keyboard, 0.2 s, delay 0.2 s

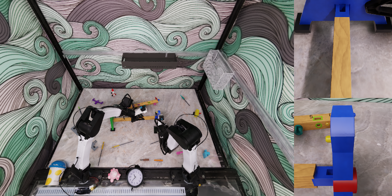R 100 843 492, -6 31 95, 100 -2 7, 14. L -25 849 523, 78 63 5, 7 -1 -100, 16. Camera 896, 1 76 65, 100 -1 0

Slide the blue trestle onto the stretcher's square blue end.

R> a4 x14 L> x16
